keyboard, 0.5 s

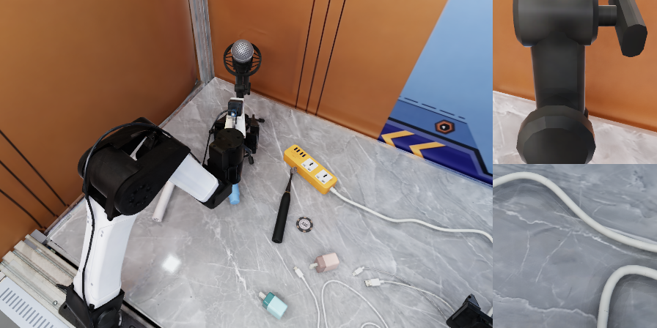R 457 627 113, 59 45 67, 76 -2 -65, 93. L -14 583 576, 13 6 99, 99 0 -13, 61. Camera 709, 0 80 59, 100 0 0

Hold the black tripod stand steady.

L> d4 f2 w28 x1
